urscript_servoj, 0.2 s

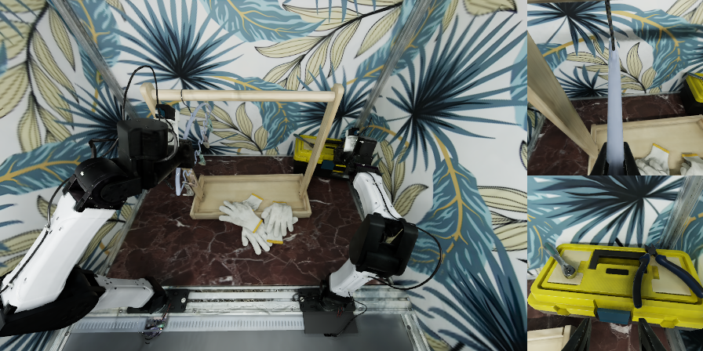R joints -15 98 84 -12 -10 -4, 518 -413 265, 89 -6 -45, -8 -100 -1, 41. L joints -38 82 113 -57 -31 -14, 345 153 454, 92 -6 -39, -7 -100 -2, 10. Camera -40 -60 796, 62 -2 -78, -1 -100 2
servoj([-0.2625, 1.7166, 1.4712, -0.2094, -0.1820, -0.0732]) # right
rq_move(140) # right
servoj([-0.6629, 1.4312, 1.9673, -0.9910, -0.5450, -0.2419]) # left
rq_move(226) # left

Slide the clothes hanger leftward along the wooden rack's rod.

rq_move(137) # right
servoj([-0.6454, 1.4095, 1.8988, -0.9088, -0.5000, -0.2114]) # left
rq_move(242) # left
